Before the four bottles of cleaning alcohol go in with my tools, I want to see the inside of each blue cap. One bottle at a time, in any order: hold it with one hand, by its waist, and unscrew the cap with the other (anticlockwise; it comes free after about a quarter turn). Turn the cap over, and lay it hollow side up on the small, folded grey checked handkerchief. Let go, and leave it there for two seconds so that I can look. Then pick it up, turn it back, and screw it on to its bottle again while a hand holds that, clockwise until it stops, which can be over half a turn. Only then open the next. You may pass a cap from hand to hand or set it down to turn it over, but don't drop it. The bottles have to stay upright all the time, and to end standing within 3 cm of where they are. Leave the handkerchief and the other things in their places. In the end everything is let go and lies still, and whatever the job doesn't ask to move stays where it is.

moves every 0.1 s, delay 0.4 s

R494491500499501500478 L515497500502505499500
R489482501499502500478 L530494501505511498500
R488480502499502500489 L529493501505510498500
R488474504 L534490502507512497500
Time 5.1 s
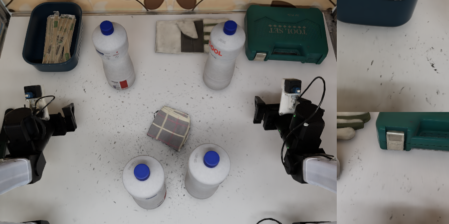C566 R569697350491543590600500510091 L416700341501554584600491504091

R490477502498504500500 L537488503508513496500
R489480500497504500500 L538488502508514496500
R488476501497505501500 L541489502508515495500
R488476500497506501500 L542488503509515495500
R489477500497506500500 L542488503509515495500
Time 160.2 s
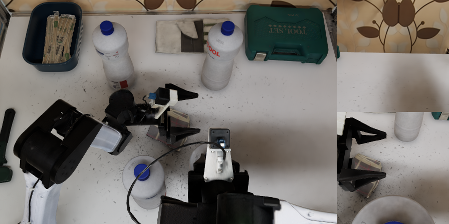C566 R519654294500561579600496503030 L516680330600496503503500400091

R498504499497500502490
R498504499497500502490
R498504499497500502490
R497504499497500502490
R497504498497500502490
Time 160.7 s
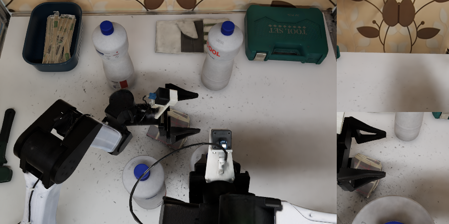C566 R519654294499561579600497504030 L516680330600496503503500400091

R497504498497500502490
R497504498497500501490
R497504498
R497504498
R497504498
R497504498
R497504498498500501540 L500500500500501500478
R497504498498500501540 L500500500500501500478
R500505497497500500540 L500500500500500500488
R504505497497500497522
R505504498498500496515
R506503499499500496505
R505502499500500496500
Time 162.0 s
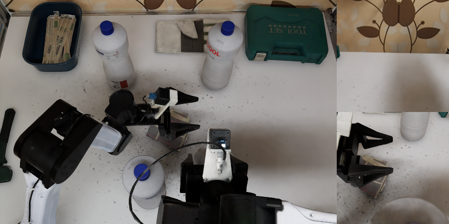C566 R517654294496561579600502504074 L516680330600496503503500400070

R504501500500500497500
R503501500
R501491492503496499500 L494492499500499502500
R500482483505493499500 L489486497499498503500
R499479477509490500500 L485480495499498504500
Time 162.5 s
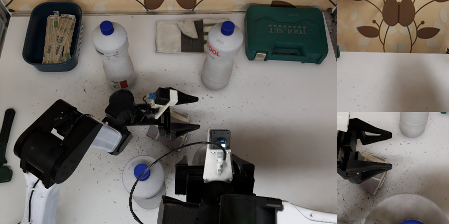C566 R518655294497563578600501504090 L516680330600496503503500400070

R500477477511488501500 L483471497501497504500
R504480479513489502500 L483471498502497504500
R505482481514489502500 L483476497501497505500
R514484488514490501500 L478476493499496507500
R523484497514491501500 L473473491498495509500
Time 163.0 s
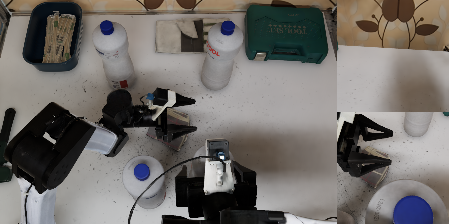C566 R517652288492561579599498512090 L513679328600500504504496400070

R525484503513494501500 L474473491498495508500
R530485512512496501500 L474473489498495509500
R532489518511497500500 L473479486495494511500
R533492521510497499500 L473483485494494512500
R532494525509499499500 L472483483495493512500
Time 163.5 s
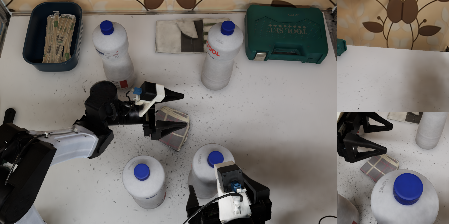C566 R522647281477550583596499528090 L504665325599506510510498401070

R528497528509500499500 L473485483494493512500
R526501530508500497500 L473484482494493512500
R514499522507498498500 L480486487496494510500
R508501521506497498500 L481484485497494509500
R505506524505496498500 L480484481497494510500
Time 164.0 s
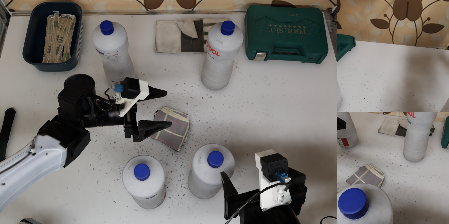C566 R537646289476544587596499527090 L495655320597517517518496402070

R511510530504498499500 L476480477497493510500
R502501522505495501500 L480480482499494508500
R495499523506492502500 L481483480499494508500
R494503526507491502500 L481489477498493510500
R506508532507496503500 L479487472498492510500
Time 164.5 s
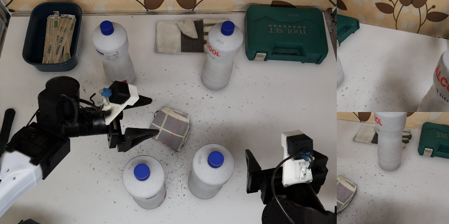C566 R549650299485541590598496518090 L489650314594528522525493403070

R497499524508493504500 L483485476500494508500
R493496526510491504500 L484488475500494508500
R495497529511491504500 L484493475498493509500
R506503535511496504500 L483493470498492509500
R500496527511494503500 L485491477499493507500
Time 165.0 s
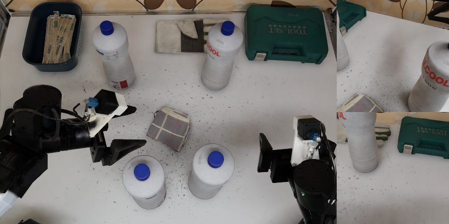C566 R559658310494541591599494510090 L482644305588537529533494406070

R497495529512493503500 L485493478499492506500
R500496532513494503500 L485497478498492507500
R509502537513498503500 L485498473498491508500
R504497530512497502500 L486494480500492506500
R503492530514496501500 L487496485500491505500
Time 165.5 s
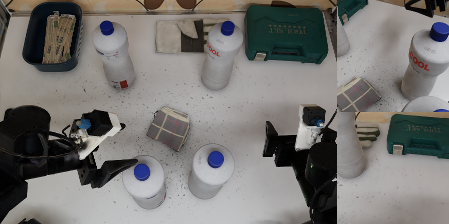C566 R564665319494539592600496508090 L478641295582546533539497408070

R505488532516496501500 L487499488500490505500
R510493533515498501500 L489499486500491505500
R509495530513498500500 L489497489500491504500
R504487526515496500500 L490496495501490502500
R503482523515496499500 L491495498501491501500
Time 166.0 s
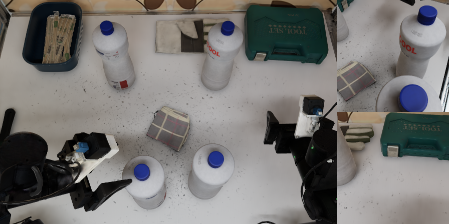C566 R570673330497538593600498504090 L476642285576554536543499410070

R502480519515497499500 L492495500501492500500
R501482516513497498500 L493495501501493500500
R500485514512497498500 L494494500501494499500
R501486512511497498500 L495494499501495499500
R501488511510497498500 L496494500501495499500
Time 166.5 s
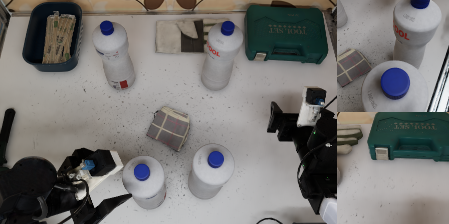C566 R574679338499537593600500501090 L476644280572559537546500411070

R501488510509497498500 L496494500501496499500
R500488510509497498500 L496494500501496499500
R499487508509497498500 L496494501501497498500
R498485506509497498500 L496493501501497498500
R497485504508497498500 L496493502501497498500
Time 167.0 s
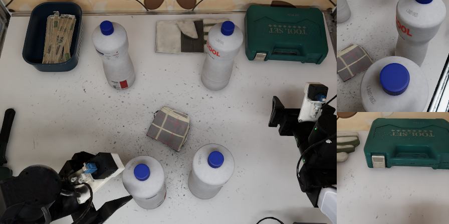C566 R576680342499534594600500501090 L476645279569560540549501413070

R497486503508497498500 L496493501501498498500
R497487503507497498500 L496493501
R497487503507498498500 L497493500
R498488503506498498500 L497493500
R498490502505499499500 L498494500
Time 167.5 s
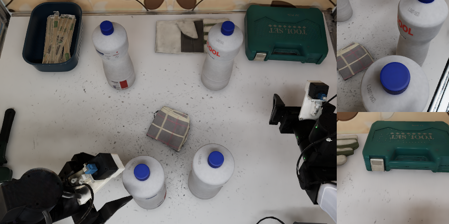C566 R576680343499532595600500501090 L476646279568560541551501414070

R499493501503499499500 L499497500
R499496501
R500498500
hold
hold
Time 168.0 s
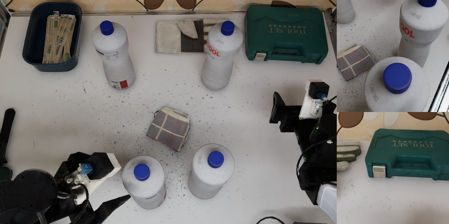C566 R576678344497528596600499503090 L475644279569559542551501414070

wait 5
L508503503500500501500
L515506506499500502500
L521511509
L523512510
L521511509
L514509507
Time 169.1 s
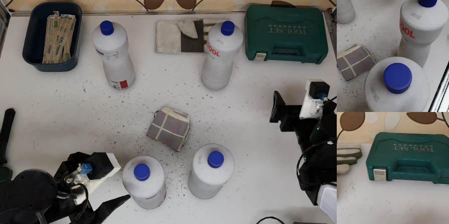C566 R576677344497526596600498503090 L476645280568560542551501414070

L512509506
L512509506500500500500
L512511505
L511512505
L509511504
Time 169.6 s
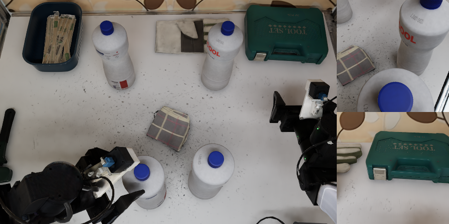C566 R576677344497527596600498503090 L481647282568561541551501414070

L508511504
L508511505
L508510504
L506509503
L505508502
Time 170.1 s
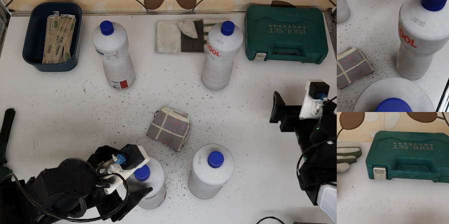C566 R576677344497527596600498503090 L485650284567562541551501414070

L503507502
L503508501
L502508501
L502508501
L502507501
